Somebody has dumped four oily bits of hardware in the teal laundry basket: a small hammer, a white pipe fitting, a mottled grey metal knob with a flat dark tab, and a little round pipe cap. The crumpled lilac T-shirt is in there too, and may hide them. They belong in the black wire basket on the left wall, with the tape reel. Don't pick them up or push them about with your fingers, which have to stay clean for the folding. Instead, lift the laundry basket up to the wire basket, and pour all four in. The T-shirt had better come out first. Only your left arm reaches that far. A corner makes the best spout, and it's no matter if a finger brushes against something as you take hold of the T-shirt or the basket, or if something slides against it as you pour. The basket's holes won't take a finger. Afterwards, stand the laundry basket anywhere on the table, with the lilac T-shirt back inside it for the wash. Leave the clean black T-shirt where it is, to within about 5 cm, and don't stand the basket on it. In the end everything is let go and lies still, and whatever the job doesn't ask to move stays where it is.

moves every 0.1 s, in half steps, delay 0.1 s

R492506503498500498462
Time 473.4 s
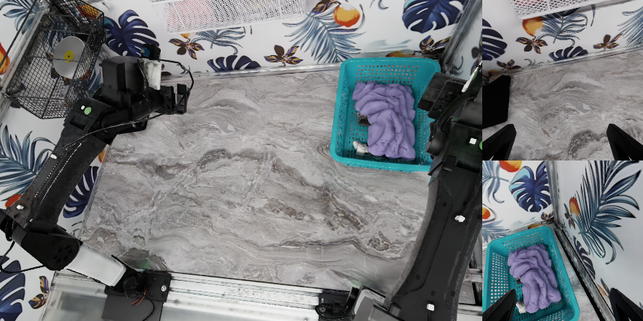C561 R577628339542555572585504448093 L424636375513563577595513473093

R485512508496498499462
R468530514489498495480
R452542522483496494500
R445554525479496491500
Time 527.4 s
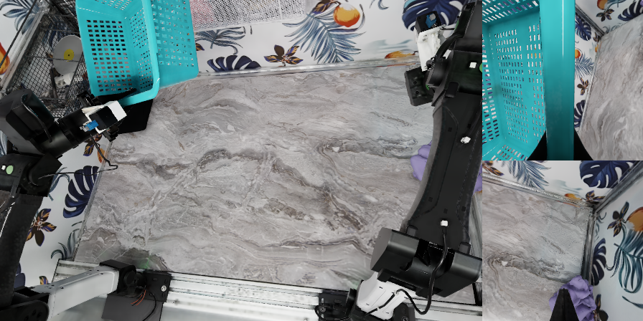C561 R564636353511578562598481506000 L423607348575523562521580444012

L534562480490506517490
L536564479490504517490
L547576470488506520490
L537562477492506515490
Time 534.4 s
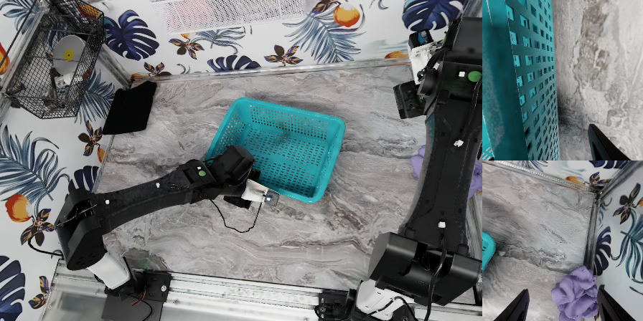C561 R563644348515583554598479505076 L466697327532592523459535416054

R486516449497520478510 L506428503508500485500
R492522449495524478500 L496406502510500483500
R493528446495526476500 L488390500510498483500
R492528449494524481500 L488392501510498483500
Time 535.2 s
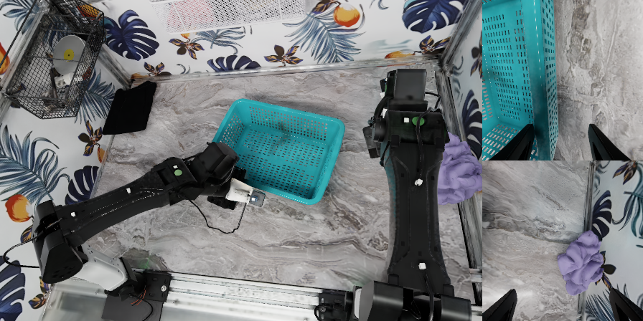C561 R555657332536585539593463497093 L457684324531592523460535415054

R501500480503514490500 L433426531508476487500
R502500484503512492500 L426434534509474489500
R500498486503508494500 L422436538511472489500
R502494488505506495500 L422438538512472486500
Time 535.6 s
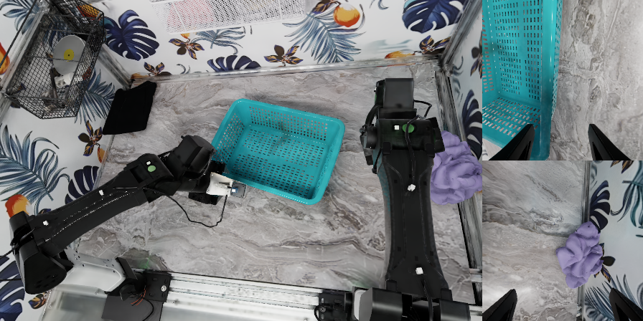C561 R555659329541584536591459494093 L446678326528592526469534411054

R503490492505506495500 L420438540512470486500
R501490494505504495500 L446444535513478488500
R501492494505504495500 L448444535515478488500
R499492494506504497500 L442446535515476488500
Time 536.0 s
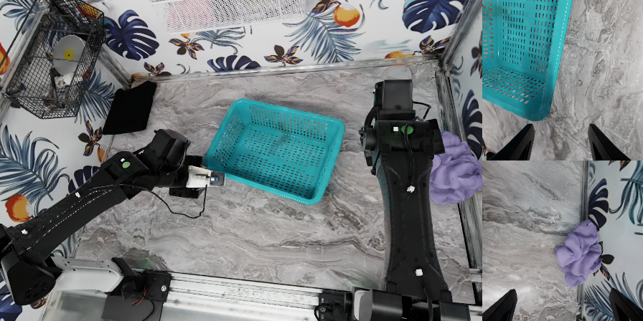C561 R555659329542584535590458493093 L433675330525592529481534408054

R500494496 L424444540515472488500
R500496498 L442444535515478488500
L444446533515478488500
L444448533515480490500
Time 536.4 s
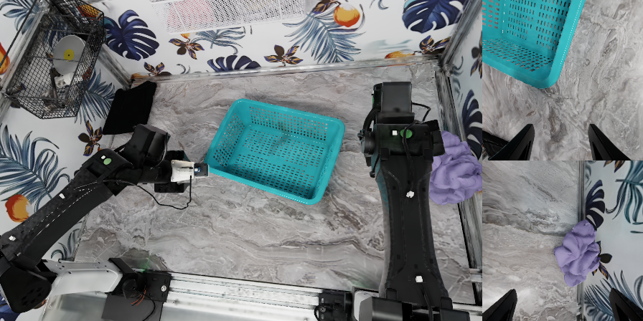C561 R555658328543582537590457490093 L422672333521592533493535406054

L438446534515478490500
L451446530517484490500
L463448525517488490500
L469448526517490490500
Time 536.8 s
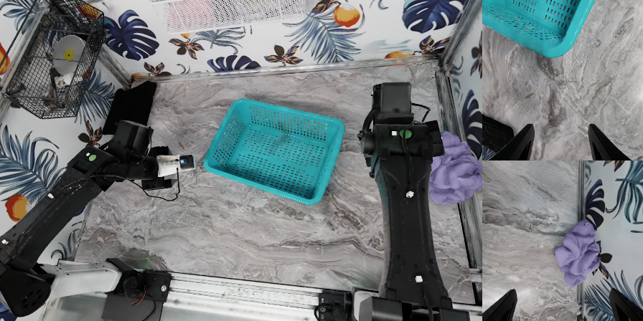C561 R555658328543582537590457490093 L412671336516593534504534406054

L471448526517490490500
L477448525519492490500
L485446524521496489500
L491444523521496489500
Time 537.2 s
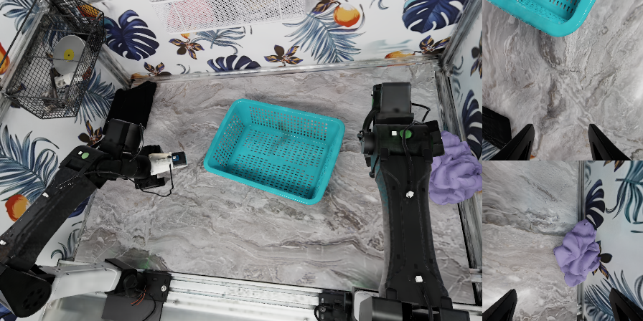C561 R555658328543582537590457490093 L406671337513593534509533406054

L493444523521496489500
L491446525521496489500
L489444528521496489500
L491442527521496489500
